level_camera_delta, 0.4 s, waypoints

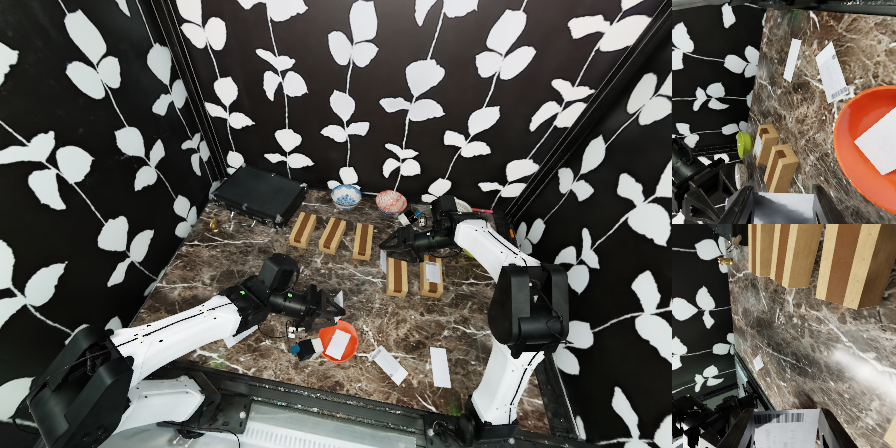R 164 650 450, -82 55 11, 55 83 -3, 40. L 20 648 255, 89 44 -7, -45 87 -19, 40. Camera 797, 2 77 64, 100 -3 0

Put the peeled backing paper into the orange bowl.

R543555511487500455488 L513521476483480537488
